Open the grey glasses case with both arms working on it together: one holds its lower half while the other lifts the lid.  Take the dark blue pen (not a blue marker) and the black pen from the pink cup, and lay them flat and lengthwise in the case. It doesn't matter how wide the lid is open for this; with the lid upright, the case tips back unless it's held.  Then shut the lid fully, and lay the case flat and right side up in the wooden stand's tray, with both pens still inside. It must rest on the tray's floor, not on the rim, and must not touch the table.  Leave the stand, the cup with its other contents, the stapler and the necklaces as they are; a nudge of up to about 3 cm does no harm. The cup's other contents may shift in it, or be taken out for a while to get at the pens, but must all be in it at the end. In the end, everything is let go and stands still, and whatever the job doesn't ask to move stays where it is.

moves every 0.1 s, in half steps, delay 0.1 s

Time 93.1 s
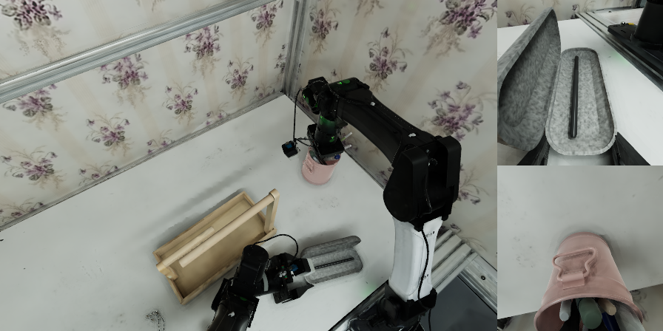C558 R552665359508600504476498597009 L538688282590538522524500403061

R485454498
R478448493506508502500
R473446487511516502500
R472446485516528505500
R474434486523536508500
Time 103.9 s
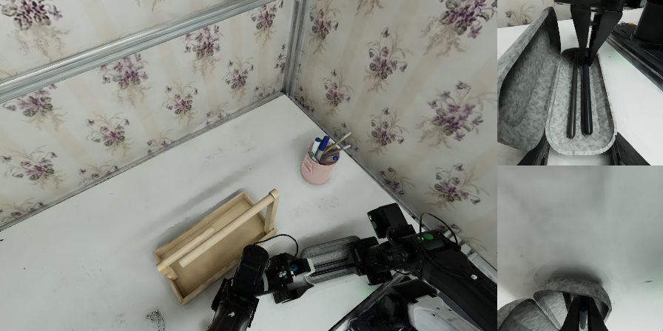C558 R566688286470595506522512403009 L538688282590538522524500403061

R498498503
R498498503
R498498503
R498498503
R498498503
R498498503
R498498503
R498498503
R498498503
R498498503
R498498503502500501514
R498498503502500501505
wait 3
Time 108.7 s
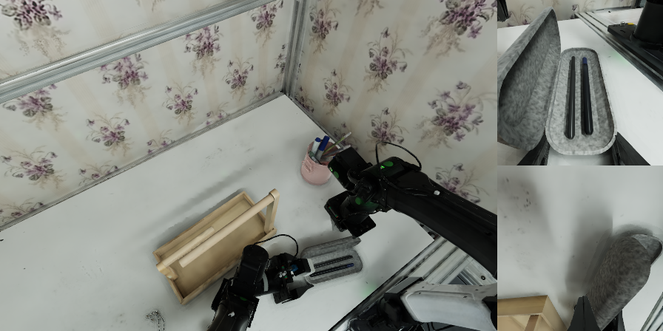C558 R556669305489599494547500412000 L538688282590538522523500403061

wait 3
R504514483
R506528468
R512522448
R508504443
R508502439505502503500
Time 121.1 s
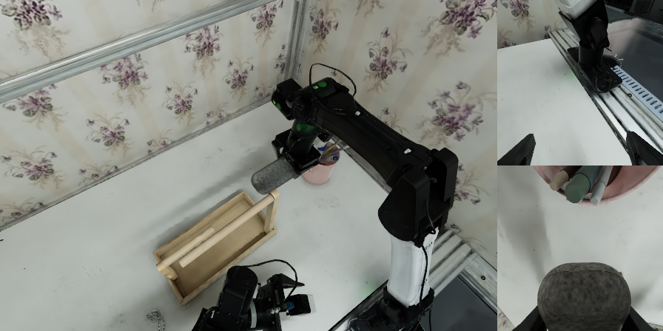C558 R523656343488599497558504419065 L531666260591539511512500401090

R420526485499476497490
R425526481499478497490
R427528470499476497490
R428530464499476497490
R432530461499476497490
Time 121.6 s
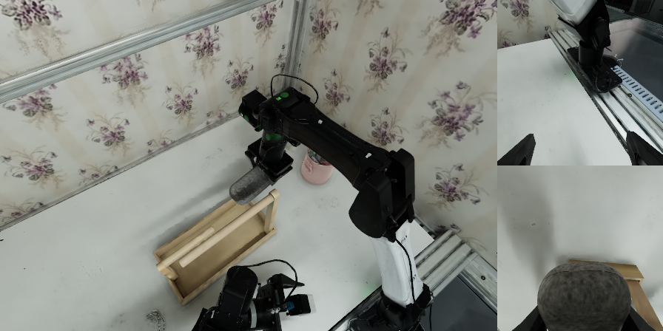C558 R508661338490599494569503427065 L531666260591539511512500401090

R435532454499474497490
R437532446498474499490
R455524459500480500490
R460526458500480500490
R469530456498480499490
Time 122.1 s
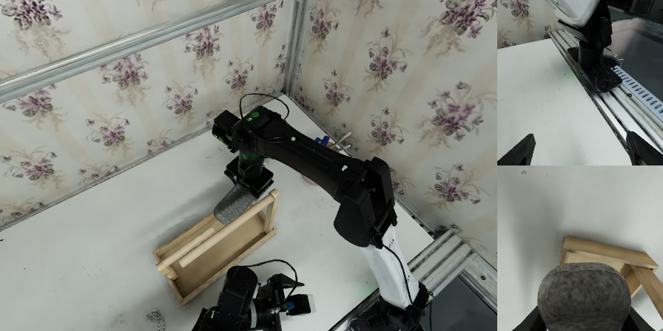C558 R497665329492599492578501437065 L531666260591539511512500401090

R471530456498480499490
R474520467499484502490
R475516472501486503490
R479512477501488503490
R482512477499488502490
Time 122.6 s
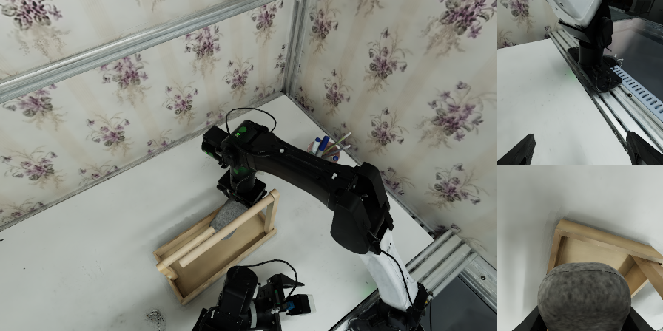C558 R494669323494599490583499444065 L531666260591539511512500401090

R480510475499488502490
R482510477499488502490
R483510478499490502490
R483512478499490502490
R483512478499490502490
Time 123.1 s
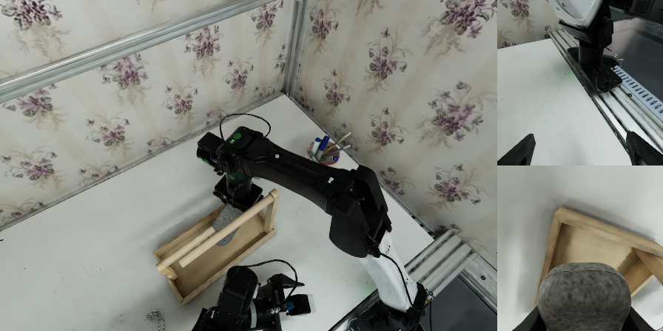C558 R492670319495599489585499447065 L531666260591539511512500401090

R486510481499490502490
R490508486499492502490
R492508490499494502490
R493508493
R493506493
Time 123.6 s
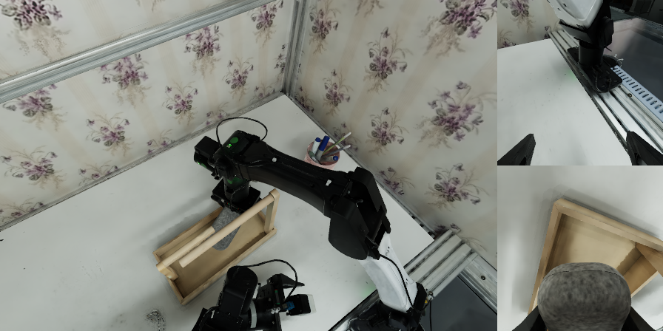C558 R491670318495599489586499449065 L531666260591539511512500401090

R493506493
R494506494
R496506495
R498504496
hold
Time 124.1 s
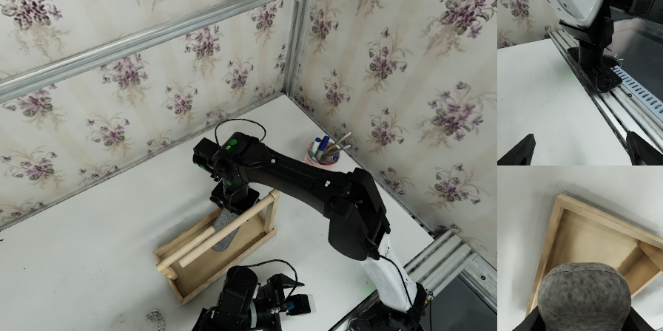C558 R490671317494599489587499451065 L531666260591539511512500401090

hold
hold
R502522494
R506544487
R505538489
R495528497504502505490
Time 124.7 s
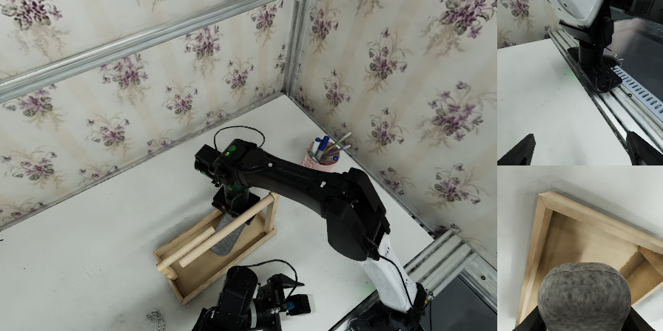C558 R493679314499599486587494451065 L531666260591539511512500401090

R484514506508504510490
R488516507506504509490
R488512507506504506490
R487506509506504506490
R490506508506504506490
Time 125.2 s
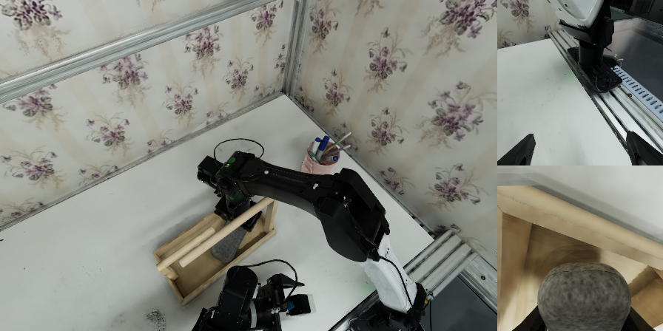C558 R492684314496599487588497452065 L531666260591539511512500401090

R495510504502504504490
R498508503
R494506506503504502490
R495508504
R498512503
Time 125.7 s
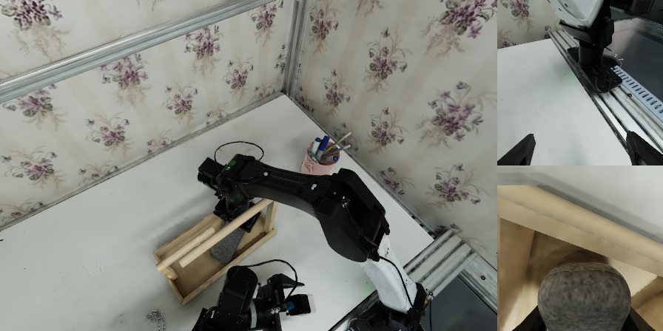C558 R491687315495599488588499452065 L531666260591539511512500401090

R499508502
R501504503
R501502503
hold
hold
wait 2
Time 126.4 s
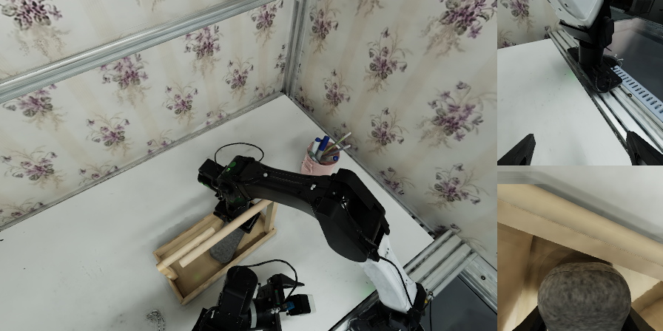C558 R491687315495599489587499452065 L531666260591539511512500401090

hold
R499502502500502500514
R500502500500502500512
R500502500500502500509
hold
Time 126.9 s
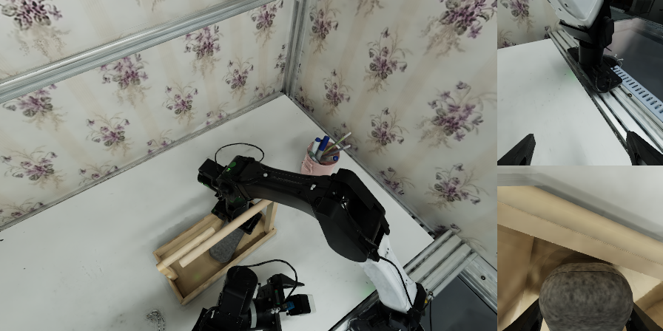C558 R491688315494599489587500450076 L531666260591539511512500401090

hold
hold
R500474500
R500448500
R501424503
R501408506
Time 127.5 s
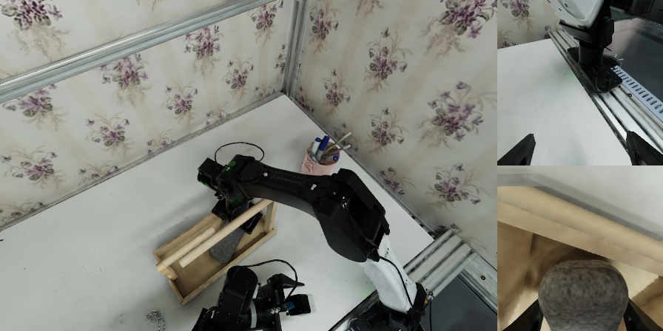C558 R490684315494599489586499450076 L531666260591539511512500401090

R516408527502510501500
R530410550502520501500
R541414569502530501500
R547414587504536500500
R538440560503526499500
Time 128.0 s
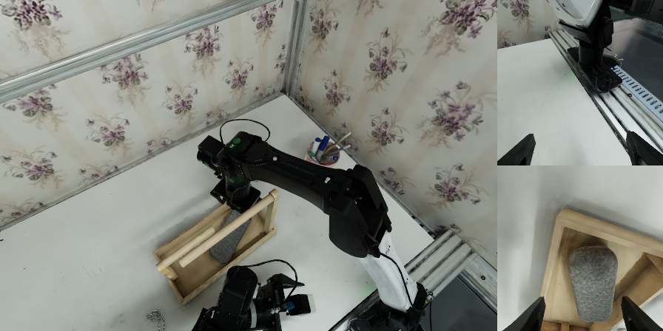C558 R492670325490599492580503440076 L531666260591539511512500401090

R527468524500514496500
R521498501498506492500
R512500493497502493500
R509500496
R507500497
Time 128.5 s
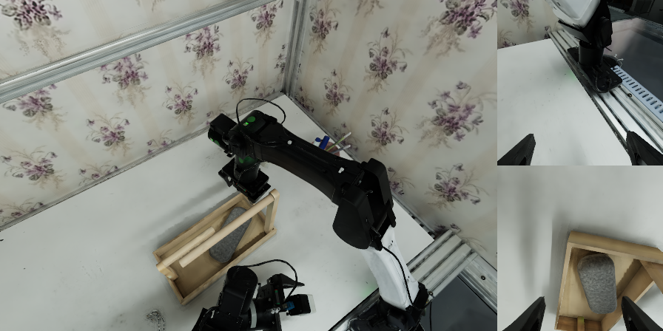C558 R495666329489599492575503434076 L531666260591539511512500401090

R506500499
hold
hold
hold
hold
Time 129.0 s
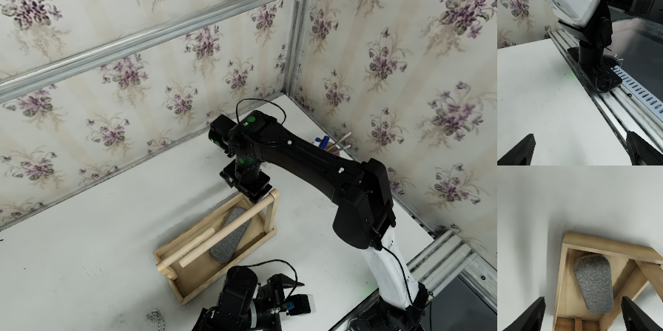C558 R496666328491599492575501434076 L531666260591539511512500401090

hold
hold
hold
hold
hold
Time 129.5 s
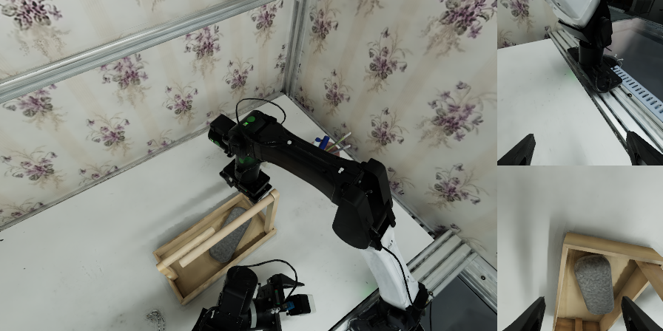C558 R496666329491599492575501434076 L531666260591539511512500401090

hold
hold
hold
hold
hold
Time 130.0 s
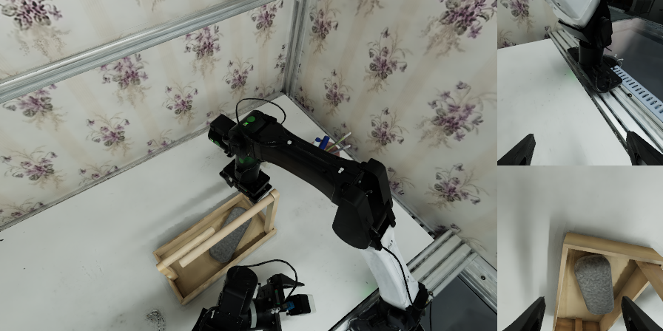C558 R496666329491599492575501434076 L531666260591539511512500401090

hold
hold
hold
hold
hold
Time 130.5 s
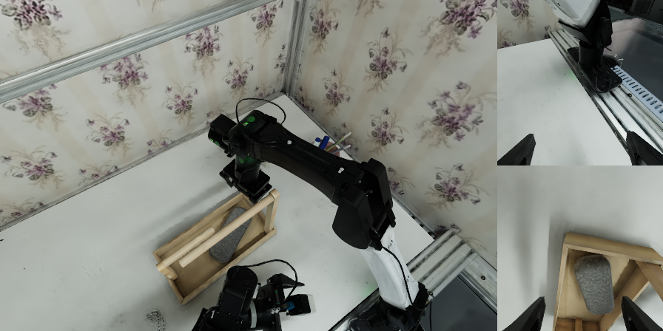C558 R496666329491599492575501434076 L531666260591539511512500401090

done
